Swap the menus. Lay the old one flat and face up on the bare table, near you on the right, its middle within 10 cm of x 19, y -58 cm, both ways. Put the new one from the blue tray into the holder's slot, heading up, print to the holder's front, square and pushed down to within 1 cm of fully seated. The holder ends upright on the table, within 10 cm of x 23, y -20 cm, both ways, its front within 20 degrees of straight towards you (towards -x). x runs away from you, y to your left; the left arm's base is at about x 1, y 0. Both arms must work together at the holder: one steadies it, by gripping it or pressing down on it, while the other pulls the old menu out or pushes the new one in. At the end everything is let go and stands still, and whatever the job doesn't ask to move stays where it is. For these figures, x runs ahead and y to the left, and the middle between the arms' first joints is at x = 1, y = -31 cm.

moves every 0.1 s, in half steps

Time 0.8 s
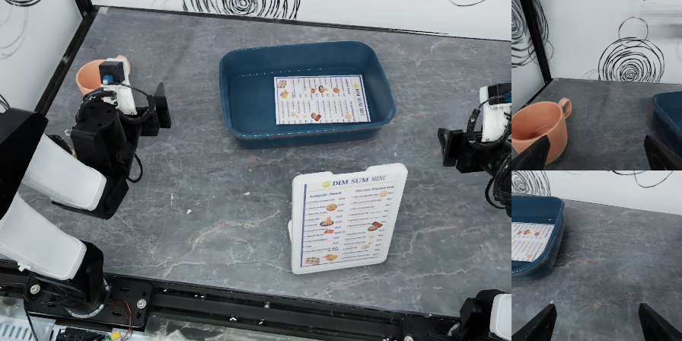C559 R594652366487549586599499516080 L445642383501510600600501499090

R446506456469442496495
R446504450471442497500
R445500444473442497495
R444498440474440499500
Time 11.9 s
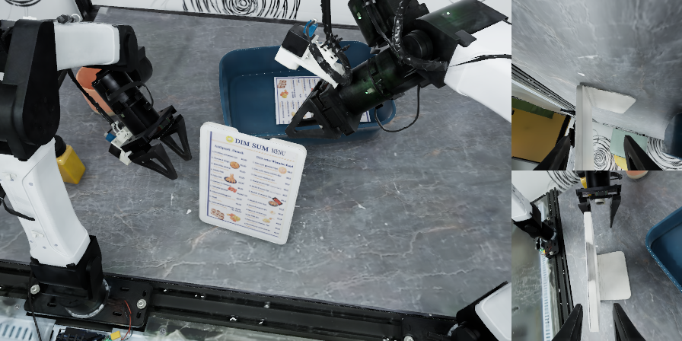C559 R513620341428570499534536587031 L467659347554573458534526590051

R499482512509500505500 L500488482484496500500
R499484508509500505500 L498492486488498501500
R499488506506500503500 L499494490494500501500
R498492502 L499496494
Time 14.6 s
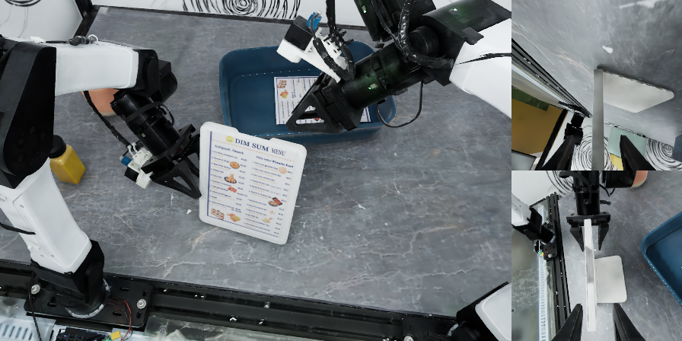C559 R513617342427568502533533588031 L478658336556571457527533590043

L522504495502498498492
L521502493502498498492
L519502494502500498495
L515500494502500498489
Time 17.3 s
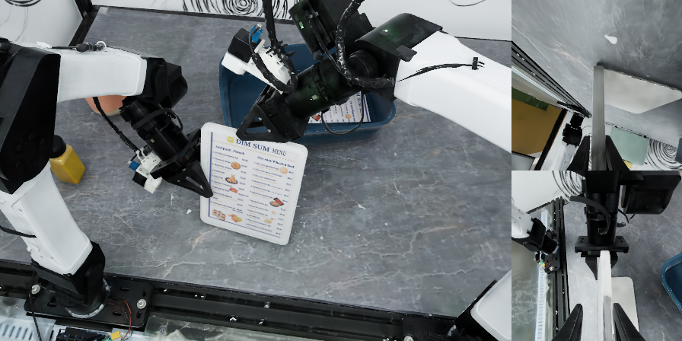C559 R495622340426567499528532590031 L481659335557570457527533590013

R493552489495502495500 L500504500
R492532487 L500504502
R490518487 L498504502
R492512487500500498493 L498504500
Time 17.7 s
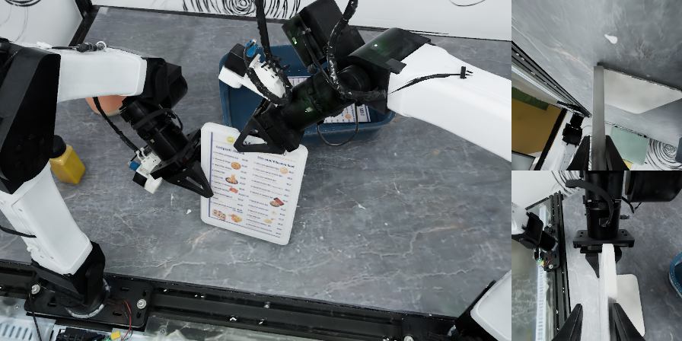C559 R494626338427568498529534590029 L481659335557570457527533590013

R494508487500500498493 L498504502
R496504486500500498491 L500504500
R498502484500500498494 L498504500
R498500480500498500494 L498504502
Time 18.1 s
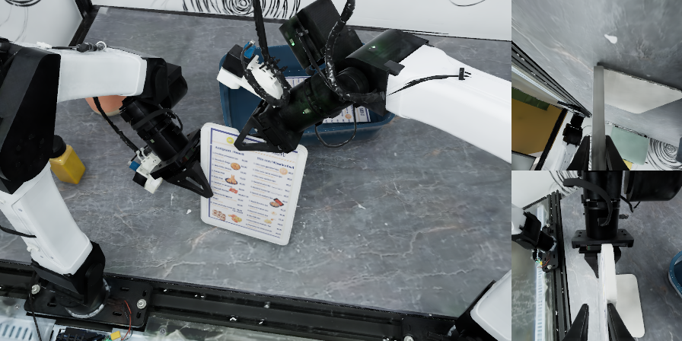C559 R494626339427569499530533589019 L481659335557570457528533590013

R497496476 L500504502
R497494476 L500504502
R495492476 L498504502
R495490476 L498504502
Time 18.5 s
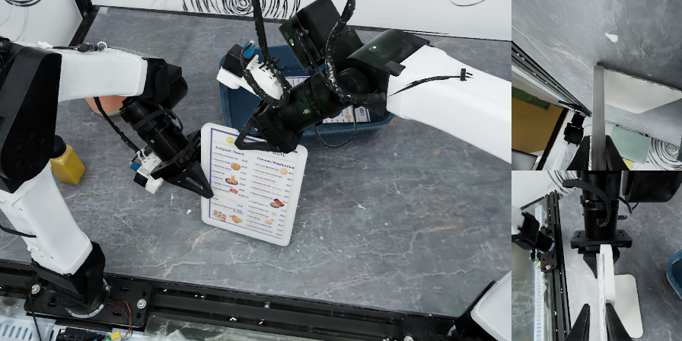C559 R494626339428569501531532589017 L481659334557570457528533590013

R495486476496496500500 L499504504
R499486474494494501500 L498504502
R501484472494494499500 L498504502
R499474476494494501500 L498504502
R496462480494492501500 L496504502
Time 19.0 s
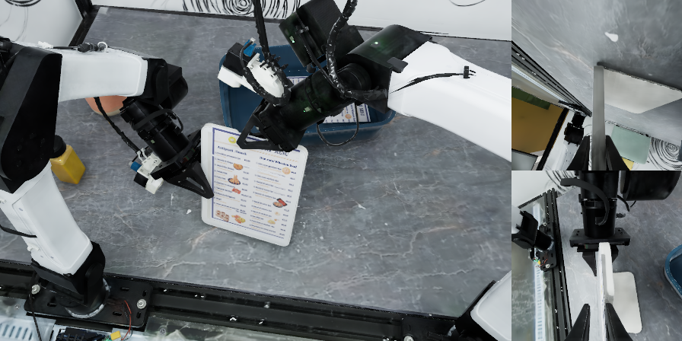C559 R495625339430571501533531589017 L481659334557569457529532590013

R490452487497492504500 L497504504
R485450494497492508500 L497504504
R485470492495490509492 L497504504
R486486488493490507492 L497504504
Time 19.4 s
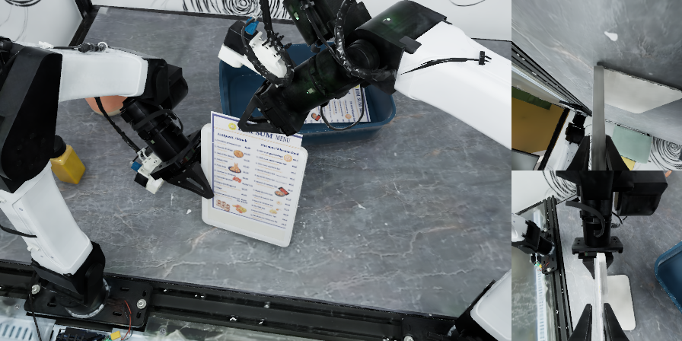C559 R495618341429571504535529589010 L481659334557569456530532590013

R486492484493488507488 L497504504499496504490
R486490482493488507493 L497504504499496504490
R485486480493486507500 L497504504499496504490
R486484482491488507500 L497504504499496504490
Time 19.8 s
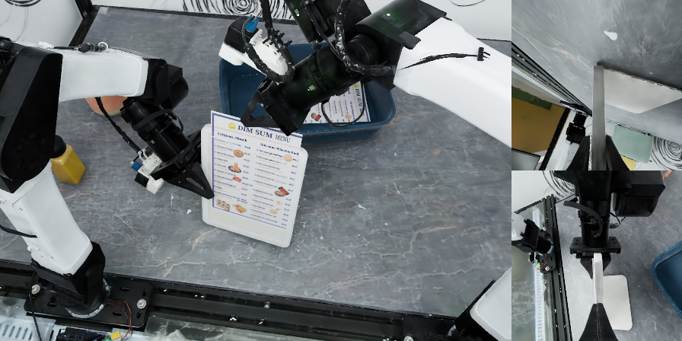C559 R496618342430571504534528590001 L482659334557569456531532590013

R487486479489488507500 L497504504499496506490
R489488477489488505500 L496504502499496506490
R494488487489490505500 L496504502499496506490
R499486494489490505500 L497504504499496506490
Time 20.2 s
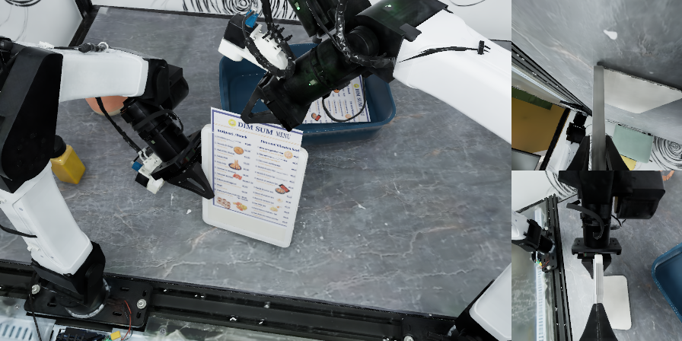C559 R496616343429571502532529590000 L482659334558569456530532590013

R499486494489492505500 L497504504499496506490
R498490496491492505500 L496504502499496506490
R496494499491494505500 L496504502499496506490
R497494504493496505500 L496504502
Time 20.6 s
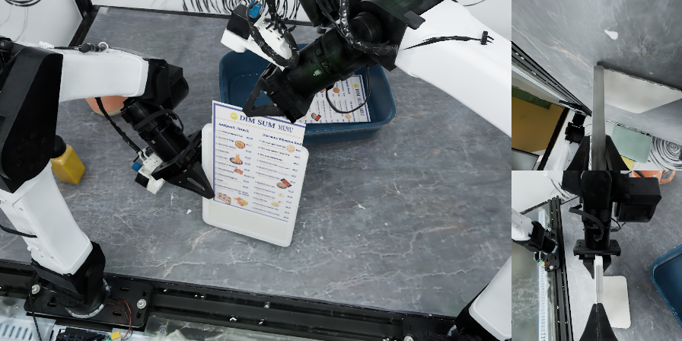C559 R496614344429570500530530590000 L482659334558569456529532590013

R495494505493496505500 L494504503
R495492507495496505500 L494504503
R495492509497498504500 L494504503
R495496505497498504500 L496504500
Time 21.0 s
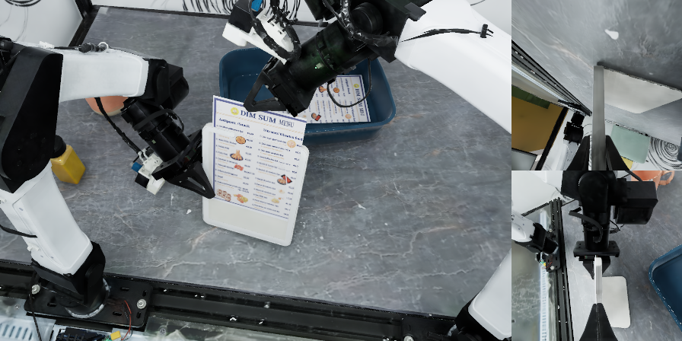C559 R497613345428569500530531590000 L482659334558569457528533590013

R494498503
R494502503
R492502503 L496502500
R492502501 L496502500
R494502503
R494502503
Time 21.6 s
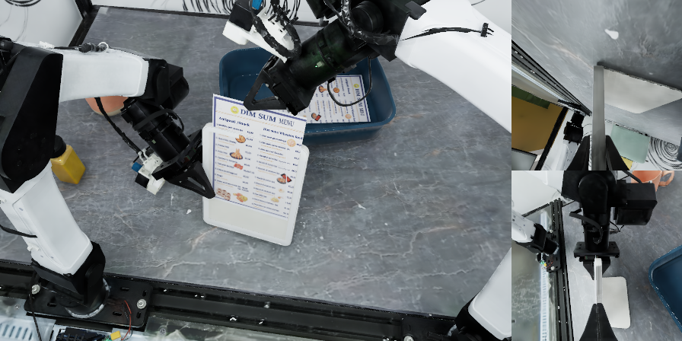C559 R497613345428569499529532590000 L482659334558569457528533590013

R494502501
R494502499 L496502500
R496502499 L496502500
R498502498 L496502500
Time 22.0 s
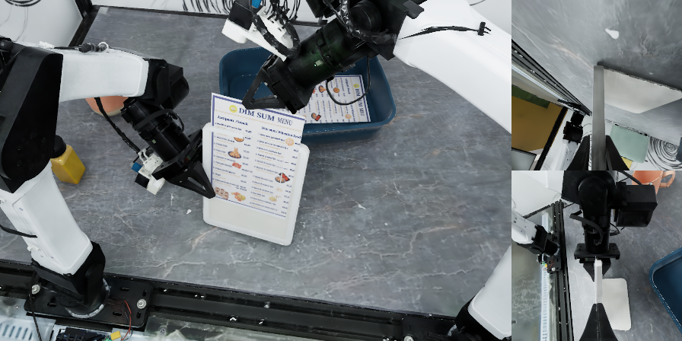C559 R496613346427568499529533590000 L482659334558569457528533590013

L496502500
L496502500
L496502500
L496502500
L496502500
L496502500
L496502500
R505506489496498497500 L496502500
R508512483491498495500 L496502500
R513492490492498497500 L496502500
R520472498492498497500 L496502500
R521450504492498501500 L496502500
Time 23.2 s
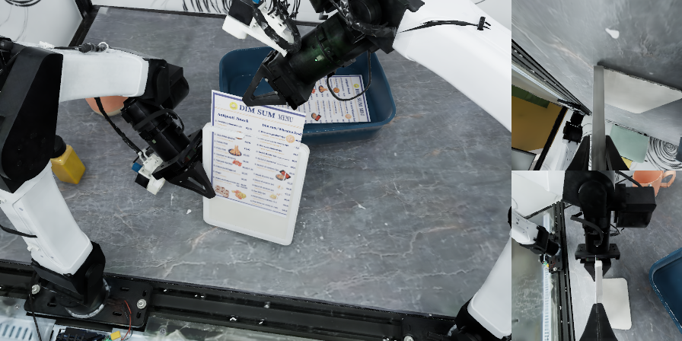C559 R496610347427568498529534590000 L482659335558569457527533590013

R523436507495498505500 L496502500
R527432507497500506500 L496502500
R529434505499500508500 L496502499
R531432506501500510500 L494502499
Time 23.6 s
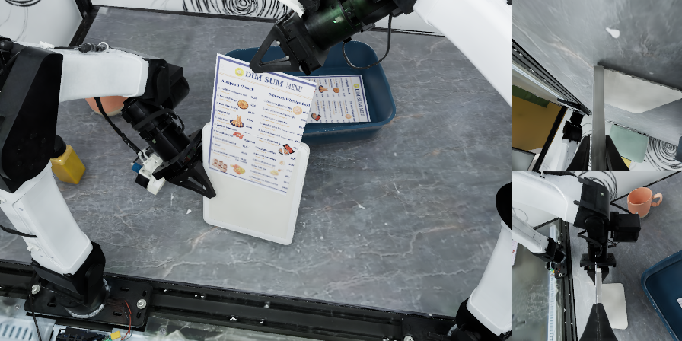C559 R499598350422563500528534590000 L482659335558569457527534590013

R531426510502502514500 L494504501
R536424512504502520500 L494504501
R539424509507504523500 L496502499
R543422507507504525500 L494504499
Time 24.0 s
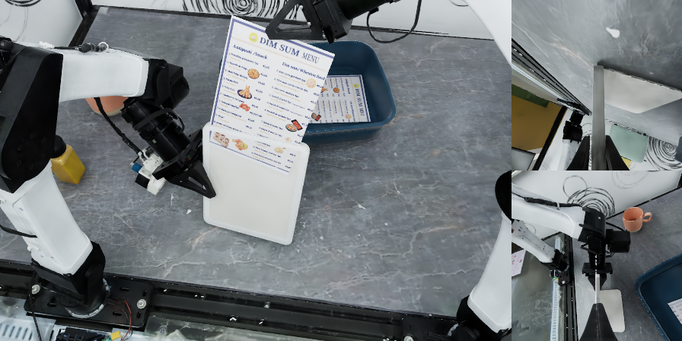C559 R504588354417555503527536589000 L482659335558569457527534590013

R549408502512506529500 L494504499
R556390497518508534500 L494504499
R564374494523510539500 L494504499504506501490
R559394489520508532500 L494504499504506501490
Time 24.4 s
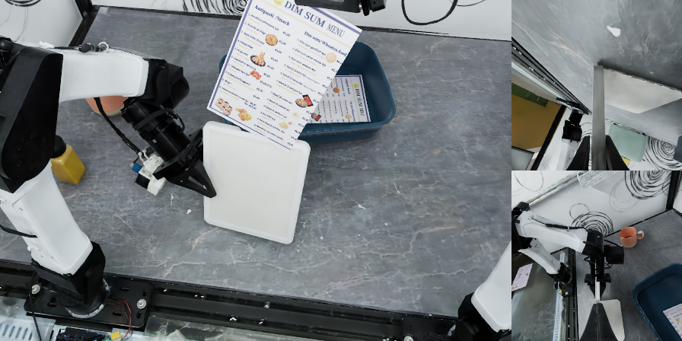C559 R513575357409541510526536590000 L482659335559569457526534590013

R543430487515506522500 L494504499504506501490
R529466490507504511500 L494504499504506501490
R524486499505506505500 L494504499504506501490
R525488503506508503500 L494504499
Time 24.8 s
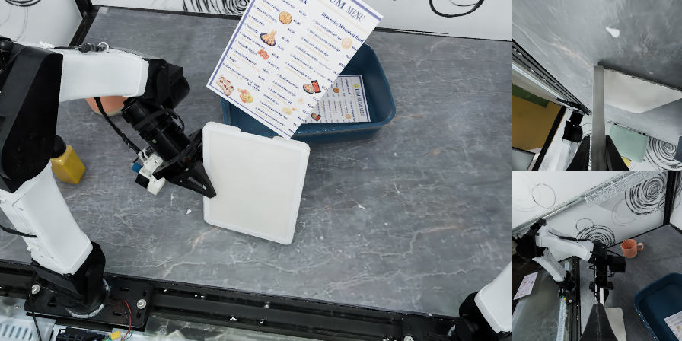C559 R517569356406533512525538589000 L482659335558569457527534590013

R526486501508508503500 L494502499
R526482497510508503500 L494502499
R526478495512508503500 L494502499
R524482495512506501500 L496502499
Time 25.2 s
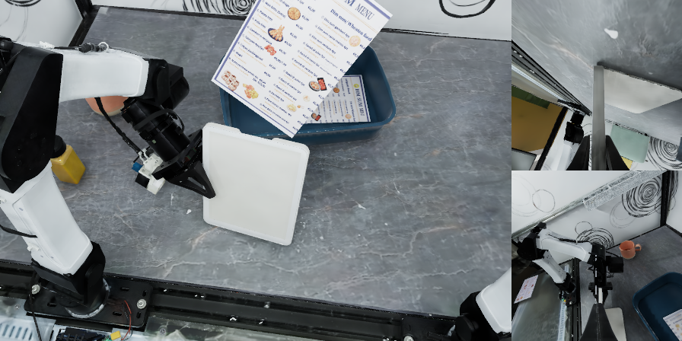C559 R520568356406532513526538589000 L482659335558569457528533590013

R518486496510506499500 L496502499
R514490498510504499500
R510492497510504497500
R510492497510504497500
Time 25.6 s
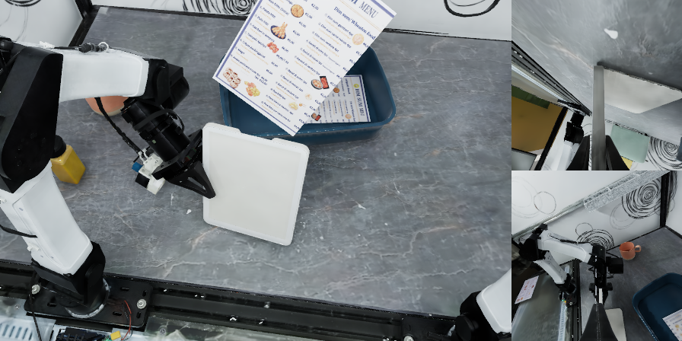C559 R521567356406530514525538589000 L482659335558569457528533590013

R510492497510506497500
R510492497510506497500
R510494499510506497500
R508498501508504497500
R505504507506504497500
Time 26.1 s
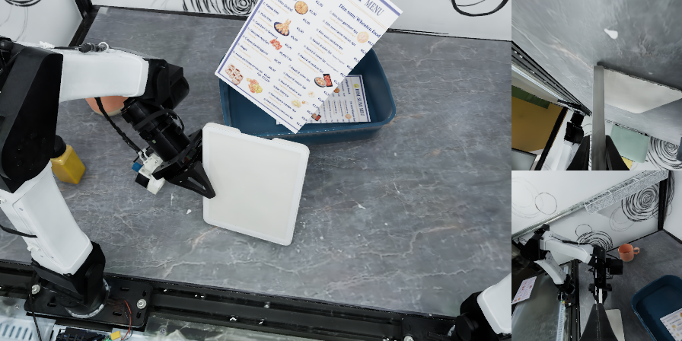C559 R522565354406530516526535590000 L482659335558569457528533590013

R501508510
R499508508
R500502504
hold
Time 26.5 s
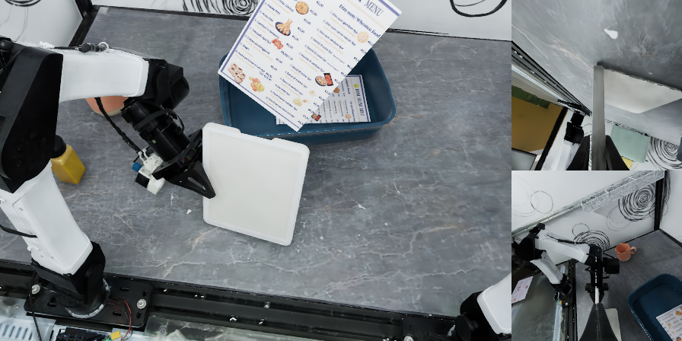C559 R522566356406531517528534590000 L482659335558569457528533590013

hold
hold
R518518514498502498500
R538536530496506497500
R553552540493508495500
